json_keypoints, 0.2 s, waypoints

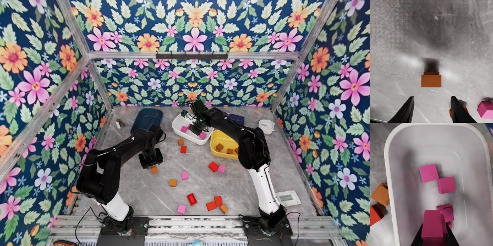R 481 -8 92, 42 23 -88, 77 -60 21, 22. L 260 209 70, 0 0 -100, 40 -92 0, 51. Camera -152 50 875, 65 0 -76, 0 -100 0
{"right": {"points": [431.0, -36.0, 198.0, 464.5, 4.4, 88.0, 497.4, -20.9, 96.9]}, "left": {"points": [259.2, 209.8, 190.1, 273.7, 176.6, 70.2, 245.3, 242.0, 69.9]}}

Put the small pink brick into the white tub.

{"right": {"points": [438.3, -33.4, 173.6, 483.9, 5.0, 69.0, 499.3, -7.0, 73.3]}, "left": {"points": [259.4, 209.7, 190.2, 273.9, 176.5, 70.4, 245.6, 242.0, 70.1]}}
